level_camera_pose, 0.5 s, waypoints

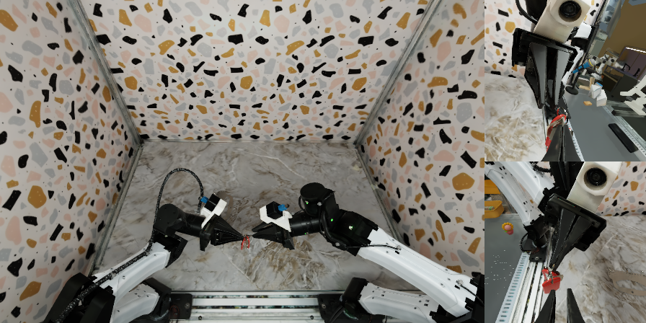R 50 601 255, -93 37 -5, -4 3 100, 12. L -2 606 246, 96 -6 -27, -28 -35 -89, 2. Camera 875, 1 76 64, 100 -2 0
R512650314407537495496503600012 L499652312596494473472465411002

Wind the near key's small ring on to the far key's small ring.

R510651312408513462463511592011 L499652311596494472472465411000
